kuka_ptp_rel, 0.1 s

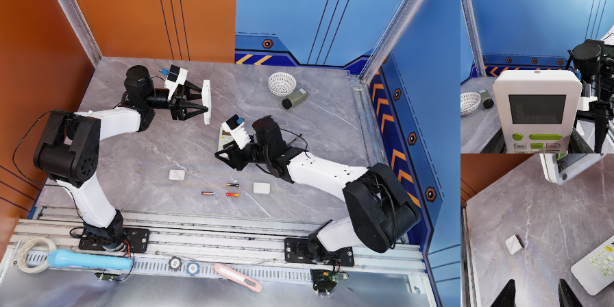R joints 38 83 39 8 -27 4, 259 -4 128, 30 81 -51, 81 -49 -31, 41. L joints -13 102 57 46 77 -3, 352 57 246, -1 -100 0, -100 1 4, 54. Camera -162 -40 842, 50 2 -86, 6 -100 1

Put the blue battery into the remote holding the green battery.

R: PTP_REL {A1 2.09, A2 0.05, A3 1.10, A4 -3.55, A5 3.13, A6 2.95}
R: GRIP(46.9)
L: GRIP(12.8)
